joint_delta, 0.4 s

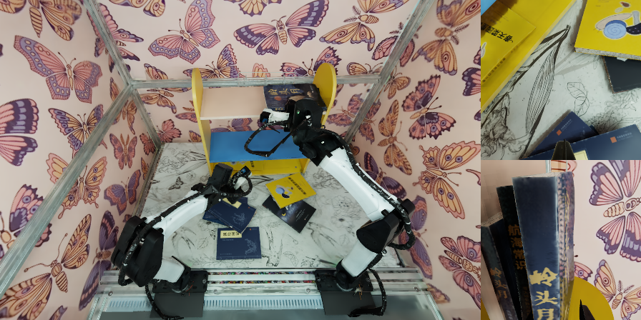R joints 32 99 107 -15 32 -87, 479 -110 455, 99 0 -11, 11 0 99, 26. L joints -32 83 54 -17 9 20, 325 77 149, 51 -49 -71, -77 -62 -12, 0. Camera -126 66 883, 64 1 -77, -1 -100 -2

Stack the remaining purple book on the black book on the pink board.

R495515523456500506553
